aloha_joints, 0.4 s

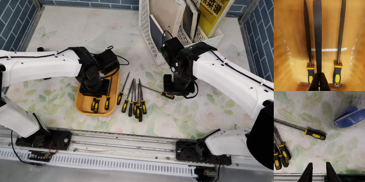R joints 33 80 57 -64 2 30, 200 -183 99, 4 0 -100, 4 -100 0, 25. L joints -46 93 57 -53 -2 -45, 191 120 45, 3 4 -100, -2 -100 -4, 4. Camera -96 -63 710, 43 3 -90, 9 -100 0
[-0.795, 1.629, 0.992, -0.931, -0.044, -0.786, 0.05, 0.570, 1.399, 1.000, -1.121, 0.033, 0.522, 0.26]

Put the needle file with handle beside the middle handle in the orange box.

[-0.793, 1.621, 0.934, -0.786, -0.074, -0.816, 0.19, 0.654, 1.541, 1.116, -1.104, 0.034, 0.616, 0.21]
